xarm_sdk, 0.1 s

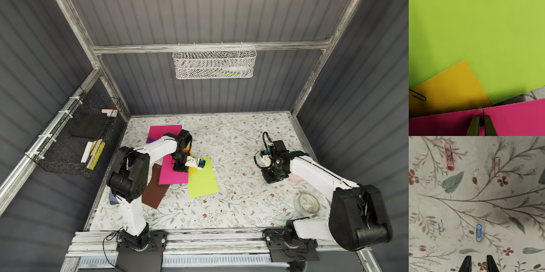R 243 -268 61, 13 4 -99, 24 -97 0, 16. L 311 138 38, -7 -13 -99, -98 18 5, 6. Camera -79 23 821, 62 2 -79, -1 -100 -3
right.set_servo_cartesian([242.5, -267.5, 61.3, -179.8, -7.9, 14.1])
right.set_gripper_position(145)
left.set_servo_cartesian([310.5, 138.4, 37.9, 177.2, -8.3, -100.1])
left.set_gripper_position(59)

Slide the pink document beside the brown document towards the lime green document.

right.set_servo_cartesian([242.3, -267.5, 61.1, -179.7, -7.9, 14.2])
right.set_gripper_position(151)
left.set_servo_cartesian([316.1, 137.6, 33.0, 179.3, -7.9, -99.7])
left.set_gripper_position(10)
